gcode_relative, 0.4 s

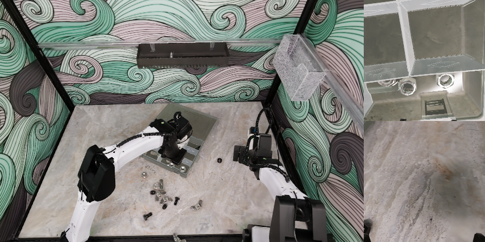R 349 -343 100, 69 -4 -72, -10 -99 -4, 93. L 324 -35 85, 11 -11 -99, -56 -83 3, 41. Camera -131 -66 881, 65 0 -76, -2 -100 -2

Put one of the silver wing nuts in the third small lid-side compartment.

T1 G91 G1 X-34.7 Y-20.1 Z11.5 A1.8 B15.9 C-3.9 S92.6
T2 G91 G1 X-48.9 Y-27.1 Z-14.5 A1.6 B0.8 C-7.0 S41.2
